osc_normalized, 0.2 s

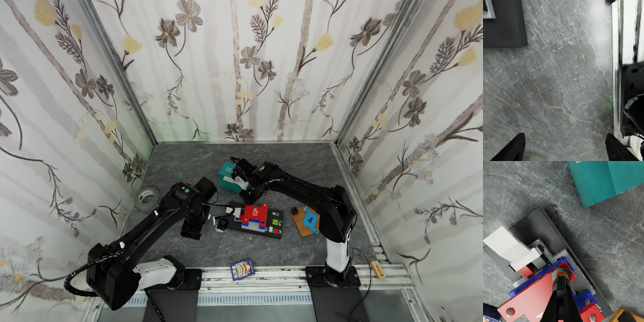R 285 10 136, 16 14 -98, 69 -73 1, 7. L 153 211 159, -1 2 -100, -98 21 1, 80. Camera -130 52 908, 63 -1 -78, -2 -100 0

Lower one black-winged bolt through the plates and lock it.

[0.000, 0.000, 0.000, -0.001, 0.004, -0.230, 1.00, 0.000, 0.000, 0.000, 0.000, 0.000, 0.000, -0.67]
